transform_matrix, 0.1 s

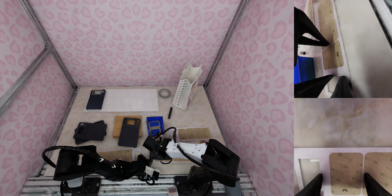R 155 -125 18, 24 2 -97, -1 -100 -2, 68. L 116 -75 15, 44 -66 -61, -67 20 -71, 0. Camera -118 -55 890, 64 0 -77, -1 -100 0
right matrix: 0.970 -0.013 0.241 0.155 -0.018 -1.000 0.019 -0.125 0.241 -0.023 -0.970 0.018; gripper: 0.068
left matrix: -0.591 -0.674 0.444 0.116 -0.724 0.201 -0.660 -0.075 0.355 -0.711 -0.607 0.015; gripper: 0.000

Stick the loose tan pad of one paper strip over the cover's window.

right matrix: 0.972 -0.012 0.234 0.154 -0.015 -1.000 0.008 -0.130 0.234 -0.012 -0.972 0.013; gripper: 0.067
left matrix: -0.594 -0.668 0.448 0.115 -0.739 0.233 -0.632 -0.064 0.318 -0.707 -0.632 0.002
